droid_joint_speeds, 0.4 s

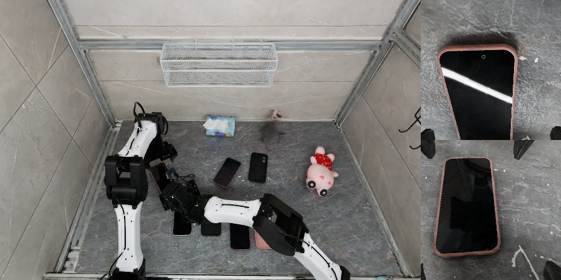R joints 65 136 99 -5 28 22, 334 211 52, 71 39 -59, 49 -87 1, 91. L joints -3 132 118 -79 1 -33, 439 281 71, -5 -1 -100, 50 -87 -1, 90. Camera -108 68 899, 63 1 -77, 1 -100 0

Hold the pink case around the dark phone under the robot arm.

[0.01, 0.01, 0.01, -0.01, 0.00, 0.00, 0.00, 0.01, 0.01, 0.01, -0.01, 0.01, 0.01, 0.00]
